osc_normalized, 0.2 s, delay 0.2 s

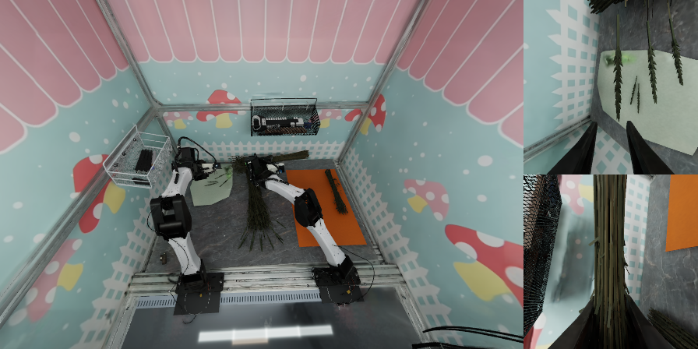R 563 -42 199, 83 -53 -18, -28 -13 -95, 38. L 518 330 168, 63 -14 -76, -78 -18 -60, 39. Camera -126 55 884, 65 -4 -76, -5 -100 2

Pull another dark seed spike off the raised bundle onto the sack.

[0.000, 0.000, 0.000, 0.000, 0.000, 0.000, 1.00, 0.008, -0.089, 0.011, 0.001, -0.001, -0.005, 0.30]
